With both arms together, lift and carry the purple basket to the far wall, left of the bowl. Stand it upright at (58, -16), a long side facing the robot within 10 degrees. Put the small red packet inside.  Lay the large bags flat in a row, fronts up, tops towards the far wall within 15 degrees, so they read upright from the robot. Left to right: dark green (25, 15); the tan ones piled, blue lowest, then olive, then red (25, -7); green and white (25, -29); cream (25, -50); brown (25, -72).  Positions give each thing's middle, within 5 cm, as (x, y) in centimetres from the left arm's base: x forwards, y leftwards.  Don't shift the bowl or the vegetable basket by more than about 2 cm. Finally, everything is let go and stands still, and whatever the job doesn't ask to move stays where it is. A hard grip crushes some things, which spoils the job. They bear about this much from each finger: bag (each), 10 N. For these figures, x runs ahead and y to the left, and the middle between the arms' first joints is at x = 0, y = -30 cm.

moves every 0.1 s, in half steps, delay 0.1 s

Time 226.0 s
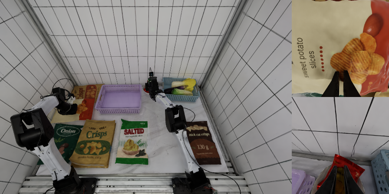C549 R505676445487539591599502513019 L366685373495596527599502511006

R498520503494502501500
R498520503
R498524503493500503500
R499530502493500503500
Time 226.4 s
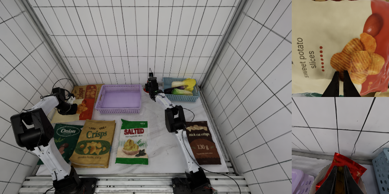C549 R505678445487541590599502513019 L366685373495596527599502511006

R499528502493500503500
R498526499
R498524499
R498524499
R497524501
R498524499
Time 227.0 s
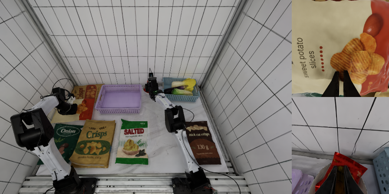C549 R505679445487542590599502513019 L366685373495596527599502511006

R498522499
R499520497
R499518497
R501516498
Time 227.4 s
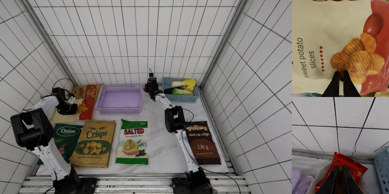C549 R505679446487542590599503513019 L366685373495596527599502511006

R501516498
R499516497
R501514496
R502514497
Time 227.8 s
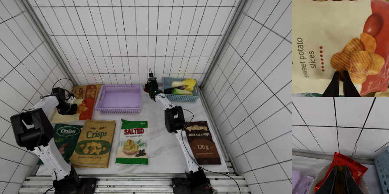C549 R505680446487542590599504513019 L366685373495596527599502511006

R502514497
R501514496
R501512496
R501514496
R502512497
R502512497
R501512496
R499512497
R502512497
R499510497
R499510497
R501510498
R501510498
R499510497
R501510498
R501510498
R501510498
R501508498
R501506498
R501506498
R501506498
R501506498
R501506498
R501506498
R501506498
R499506497
R501506496
R500506493498496499500
R502506489
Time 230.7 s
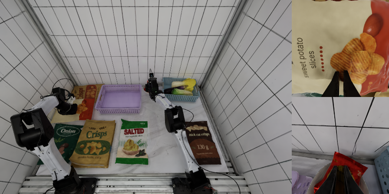C549 R505680446487540590599504513019 L366685373495596527599502511006

R500506486497492498500
R501506484495492497500
R498506484495490497500
R498506484495490497500
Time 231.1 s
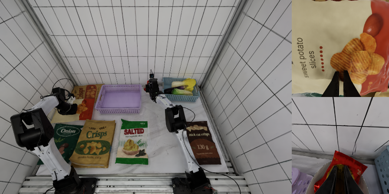C549 R505680445484539591599504515019 L366685373495596527599502511006

R498506484494490498500
R498508484494490498500
R498506484494490498500
R497506483495490497500
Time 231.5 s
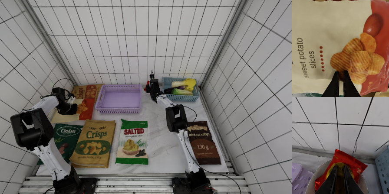C549 R506681444481539590598505519019 L366685373495596527599502511006

R499506483493490496500
R499506483493490496500
R499506483493490496500
R499506483495490497500
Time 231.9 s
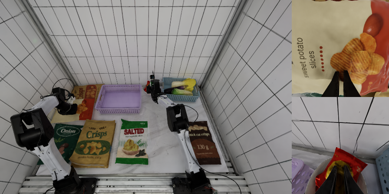C549 R506681442478540589597505522019 L366685373495596527599502511006

R499504483495490497500
R499504487495492497500
R498502489495494497500
R498502492495496497500
